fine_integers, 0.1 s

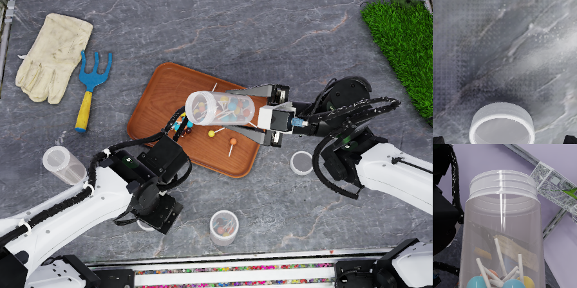R 273 8 255, 15 99 3, 86 -15 49, 54. L 151 171 36, 0 1 -100, -52 -85 -1, 82. Camera -17 46 864, 35 -2 -94, -4 -100 1
27333,787,25507,-10430,-15096,-17048,5395,15130,17071,3625,-30099,8528,100,8207

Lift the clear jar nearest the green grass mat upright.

27333,788,25482,-10431,-15096,-17046,1280,15054,18161,6980,-28293,11012,1084,8166
